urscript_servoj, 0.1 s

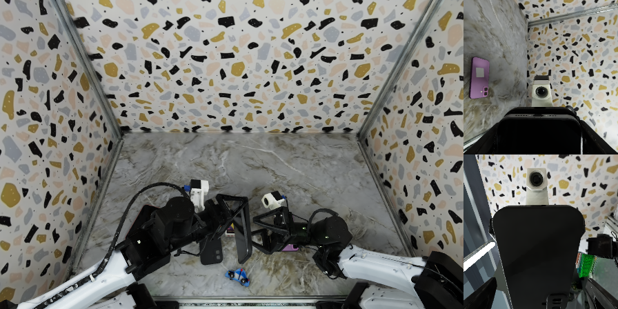R joints 45 70 20 70 -45 106, 137 1 287, -2 97 24, -2 24 -97, 92. L joints -51 49 43 -10 5 -81, 186 39 298, 52 -81 -26, 2 -29 96, 74. Camera -138 62 889, 65 -1 -76, 0 -100 1
servoj([0.7866, 1.2251, 0.3443, 1.2213, -0.7868, 1.8497]) # right
rq_move(3) # right
servoj([-0.8953, 0.8549, 0.7585, -0.1800, 0.0948, -1.4117]) # left
rq_move(52) # left

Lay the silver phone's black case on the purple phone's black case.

servoj([0.7888, 1.2345, 0.3499, 1.2373, -0.7878, 1.8508]) # right
rq_move(1) # right
rq_move(105) # left
